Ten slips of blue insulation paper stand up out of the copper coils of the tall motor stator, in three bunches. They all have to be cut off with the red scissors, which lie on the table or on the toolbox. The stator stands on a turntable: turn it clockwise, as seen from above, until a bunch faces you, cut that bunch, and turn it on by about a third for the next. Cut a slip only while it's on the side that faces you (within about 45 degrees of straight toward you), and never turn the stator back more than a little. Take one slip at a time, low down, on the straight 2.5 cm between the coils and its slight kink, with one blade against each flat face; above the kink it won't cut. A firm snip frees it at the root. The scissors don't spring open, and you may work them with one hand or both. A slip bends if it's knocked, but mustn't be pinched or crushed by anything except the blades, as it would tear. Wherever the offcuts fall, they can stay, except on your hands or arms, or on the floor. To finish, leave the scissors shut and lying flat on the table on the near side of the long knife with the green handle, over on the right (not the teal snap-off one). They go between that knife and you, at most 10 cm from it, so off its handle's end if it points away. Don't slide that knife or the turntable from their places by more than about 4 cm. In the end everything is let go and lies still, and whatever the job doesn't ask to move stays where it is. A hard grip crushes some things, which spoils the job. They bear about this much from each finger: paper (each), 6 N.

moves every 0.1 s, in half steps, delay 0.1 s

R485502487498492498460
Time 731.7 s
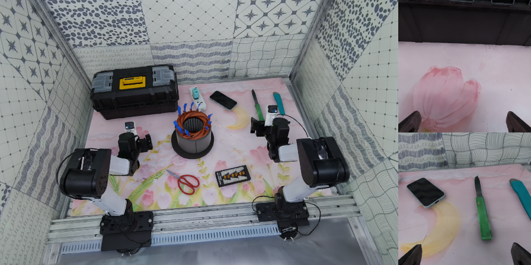C557 R568707401489535593599507509088 L425720385494550586599494510088

R468502475496486496460
R438504450491472491460
R413500434491458485474
R400502423487452483484
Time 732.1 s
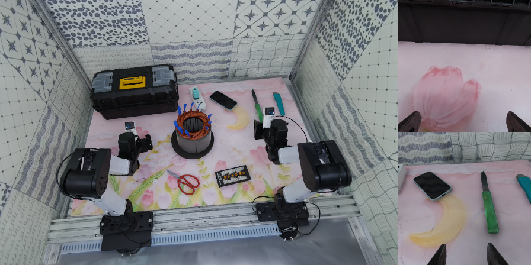C557 R561707395481538590598505518026 L425720385494550586599494510088

R399512419484450480500
R399524415480448480500
R403530411480448478500
R406534409478450478500
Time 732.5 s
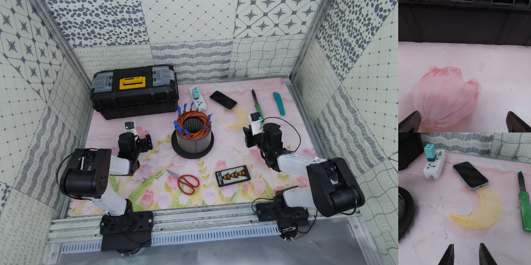C557 R545707384462545581590499543023 L425720385494550586599494510088

R406532409480450478500
R405526413482450478500
R407516419484452480500
R406506425487452483500
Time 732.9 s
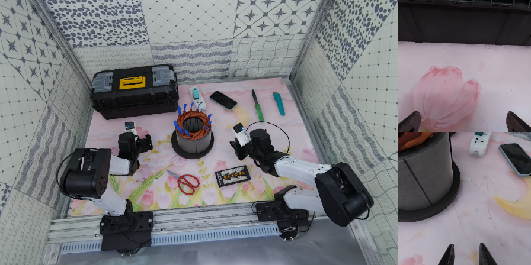C557 R529712369448558563575496566023 L425720385494550586599494510088

R406506425487452483500
R406514425488454481500
R406520423486454481500
R404522423486454481500
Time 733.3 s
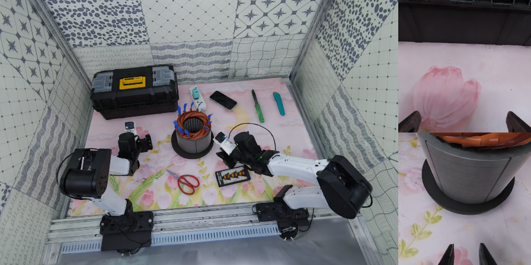C557 R513714357439567543555496583023 L425720385494550586599494510088

R404522425487454483500
R400528427487454483500
R396534425487452485500
R413540442489462489500
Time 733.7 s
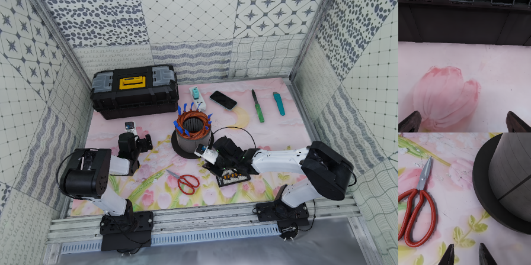C557 R497719345439576523534498594023 L425720385494550586599494510088

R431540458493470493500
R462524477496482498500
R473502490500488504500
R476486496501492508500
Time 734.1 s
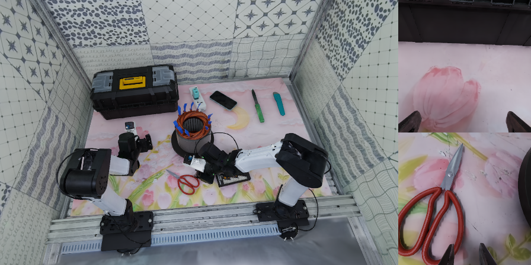C557 R492727340442580514524501597023 L425720385494550586599494510088

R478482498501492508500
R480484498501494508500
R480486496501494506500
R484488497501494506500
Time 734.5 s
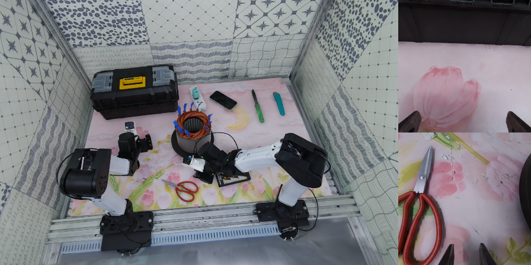C557 R490725341440579514523501597023 L425720385494550586599494510088

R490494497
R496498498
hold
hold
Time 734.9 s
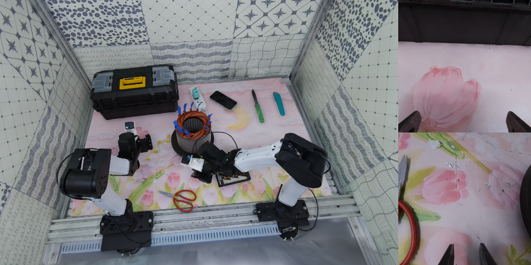C557 R489724340438578513521501598023 L425720385494550586599494510088

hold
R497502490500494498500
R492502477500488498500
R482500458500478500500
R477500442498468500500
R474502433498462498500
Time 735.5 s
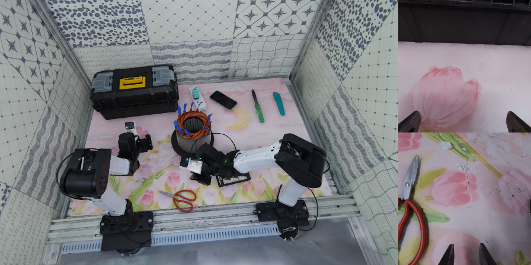C557 R486724335437577507512500599023 L425720385494550586599494510088

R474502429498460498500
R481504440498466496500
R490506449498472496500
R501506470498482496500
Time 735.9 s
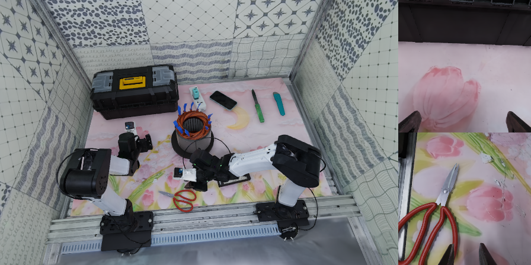C557 R481723326435576496493500600023 L425720385494550586599494510088

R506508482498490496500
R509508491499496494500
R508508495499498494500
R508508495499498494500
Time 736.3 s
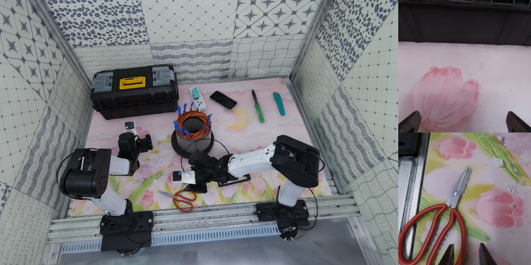C557 R481723325436576493489500599023 L425720385494550586599494510088

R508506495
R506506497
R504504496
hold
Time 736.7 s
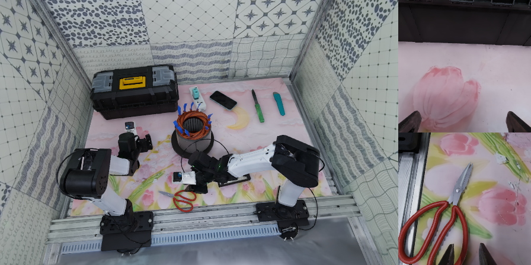C557 R481724324437578493489500599023 L425720385494550586599494510088

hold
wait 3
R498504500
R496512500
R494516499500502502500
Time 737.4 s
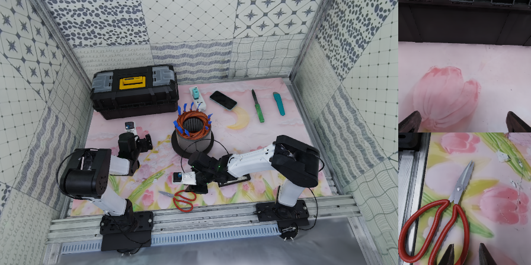C557 R482725324438578492488501599023 L425720385494550586599494510088

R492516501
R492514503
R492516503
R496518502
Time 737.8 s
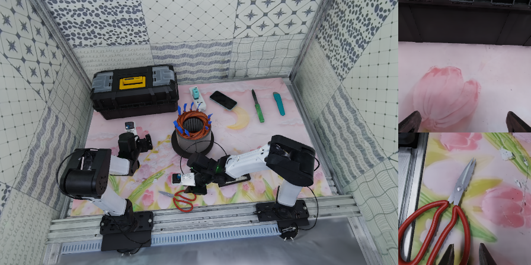C557 R480727324438578492488501599023 L425720385494550586599494510088

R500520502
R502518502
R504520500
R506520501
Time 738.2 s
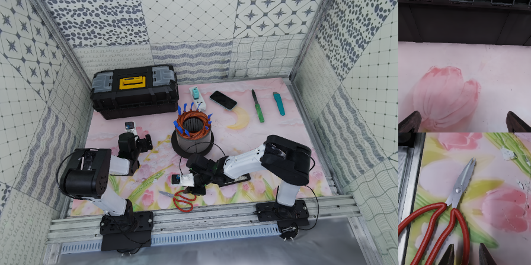C557 R479729324437578492488500599023 L425720385494550586599494510088

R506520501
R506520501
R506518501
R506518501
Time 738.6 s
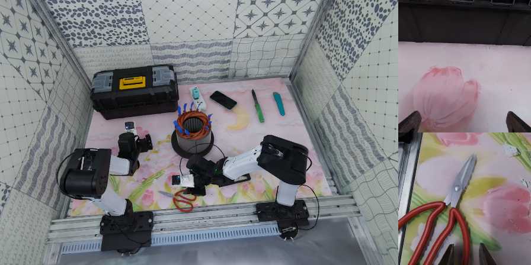C557 R479731324437578492488500599023 L425720385494550586599494510088

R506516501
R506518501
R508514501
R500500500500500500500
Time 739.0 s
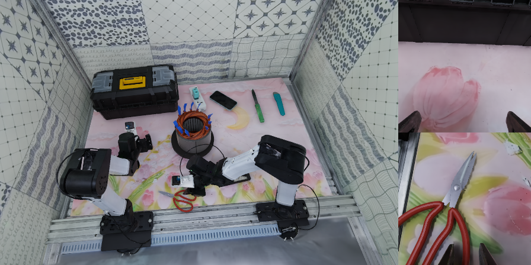C557 R479732324437577492488500599023 L425720385494550586599494510088

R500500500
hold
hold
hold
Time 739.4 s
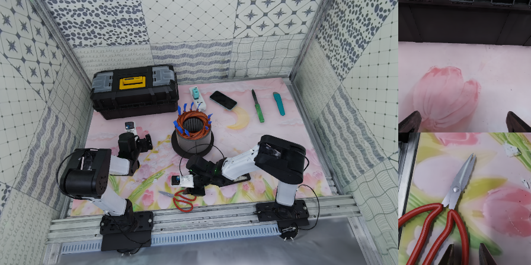C557 R479732324437577492488500599023 L425720385494550586599494510088

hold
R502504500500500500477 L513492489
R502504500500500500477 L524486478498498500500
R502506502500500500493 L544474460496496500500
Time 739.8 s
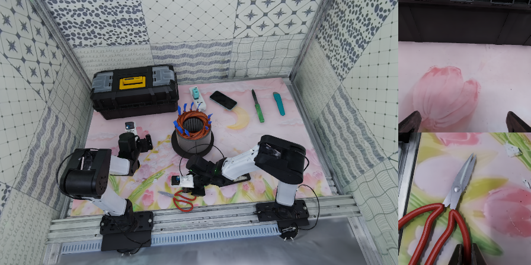C557 R479732324437577492487500599009 L427720384495551586599494510088

R502506500500500500493 L553468444494494499500
R502504500500502500493 L554472437490490501500
R502504500 L544486434486486503500
R508488503 L538496433482484502500
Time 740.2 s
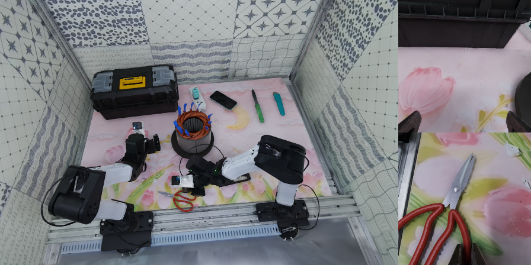C557 R479732324437577492487500599009 L440711378498549587600493507088

R514470505 L534494437482482504500
R545432518500510500493 L527486450486482503500
R575396533500518500493 L521482462490482503500
R600376549502528504493 L515484465492482503500
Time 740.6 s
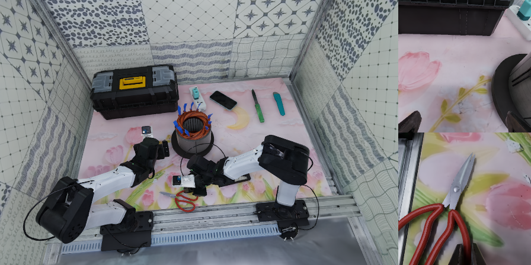C557 R484726325438578493490501599009 L448709370496555583599494509088

R615382558502534502493 L517486465492482503500
R632414554498536496493 L515482469494484503500
R642436551495538490493 L512478475496484504500
R646446549493540489493 L535472465494484503500
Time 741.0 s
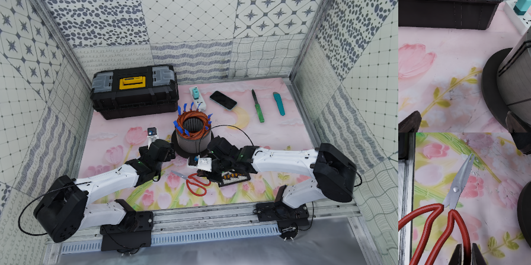C557 R500706336434575508509498600009 L454707365493558581599494512088

R646448549493538491493 L564466454492484505500
R643448545493536493493 L587464449488482505500
R639444544492534495493 L583468451487476507500
R631434544496532500493 L576478463485472511500
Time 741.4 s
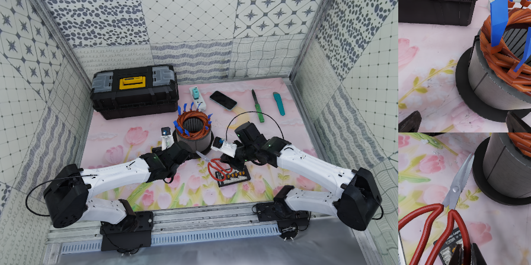C557 R524699348441578522535500594009 L474700359494562578599493513088

R629430544498530502493 L573484472485472513500
R604442527498522502493 L575490493485474513500
R579454513500514502493 L576494505485476513500
R537470493 L557500513487480513500
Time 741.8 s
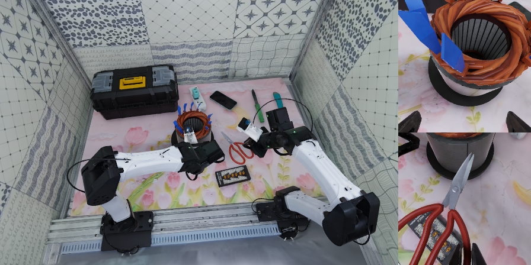C557 R544690358448579534555500583009 L494698359487568572597494523088

R511480487500494504493 L539508514487486513500
R497484488502492504493 L506510501489492513500
R495482492501494506493 L487508493493494513500
R494480495503496506493 L477504490495496514500
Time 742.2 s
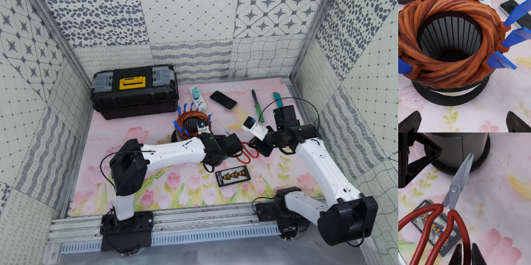C557 R546690356448579531554502584008 L501698362483571569596495528088

R494480497504498504493 L481502492495498512500
R496482500504498504493 L484502495497498510500
R498488500 L486502495497498510500
R500494498 L488502495497498508500
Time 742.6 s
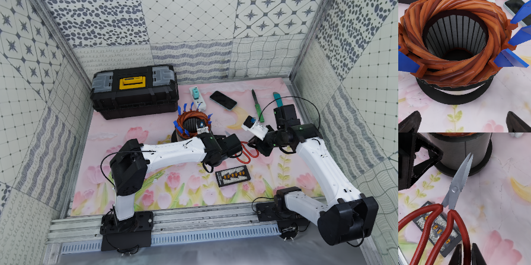C557 R545688356446578531552502585008 L500699361481571568596498529088

R502496498 L492502497499500506500
L494500499
hold
hold
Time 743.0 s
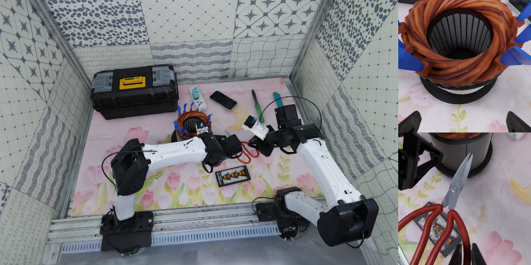C557 R545688356445578531552502585008 L499699361479571567596500530088

hold
L493512511
L488524521502498502500
L483536531
L483540539502496500500
L488540539
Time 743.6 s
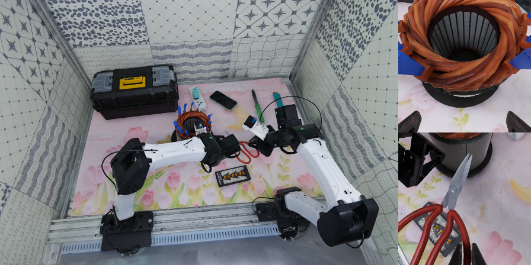C557 R545688356445578532552502585008 L496703364477571566595501531088

L495536536
L500522528
L500514524
L500506522
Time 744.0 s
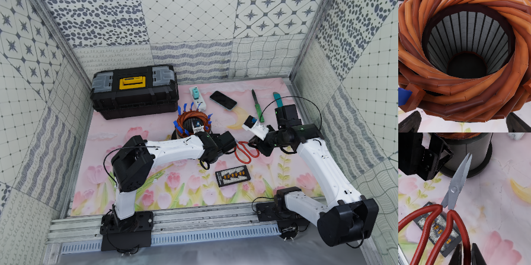C557 R545688356445578532552502585008 L495706368477571567595501532088

L498504522
L492502523498508500500
L488498527498514498500
L480498526500526498500
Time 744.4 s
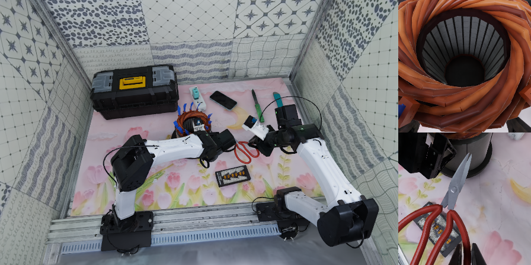C557 R545688356445578532552502585008 L495706369478571567596504528088

L475494530501538494500
L469494529503556492500
L467494531503570494500
L465494535505580494500
